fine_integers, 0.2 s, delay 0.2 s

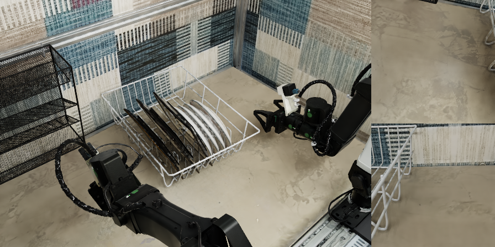R 368 -306 132, 99 -1 -12, -2 -100 -4, 92. L 396 258 189, 81 -25 -54, -9 -95 31, 37. Camera -191 520 910, 57 -49 -66, -65 -76 1
36760,-30594,13170,-23367,693,-20688,9220,39565,25773,18882,25053,934,13029,3701

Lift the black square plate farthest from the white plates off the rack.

36761,-30594,13171,-23366,693,-20689,9220,38258,18681,24424,23637,1666,8686,3583
